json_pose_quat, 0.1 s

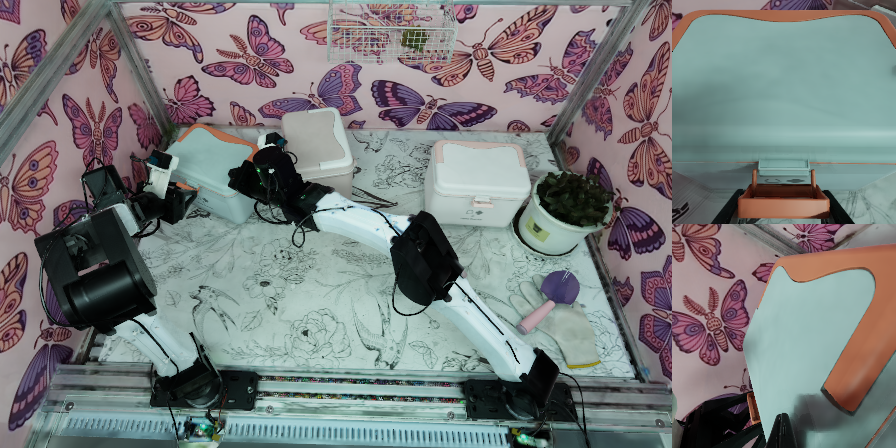R 426 294 167, 56 78 -28, 23 -48 -85, 0. L 402 409 130, 79 -36 -49, -42 -91 -1, 42. Camera -161 37 842, 56 3 -83, 4 -100 -1
{"right": {"position": [0.426, 0.294, 0.167], "rotation": [0.508, -0.799, 0.055, -0.317], "gripper": 0.000}, "left": {"position": [0.402, 0.409, 0.130], "rotation": [0.105, 0.842, -0.189, 0.494], "gripper": 0.042}}

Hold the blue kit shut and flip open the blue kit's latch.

{"right": {"position": [0.423, 0.291, 0.147], "rotation": [0.486, -0.818, 0.056, -0.304]}, "left": {"position": [0.410, 0.410, 0.134], "rotation": [0.115, 0.792, -0.191, 0.568], "gripper": 0.000}}
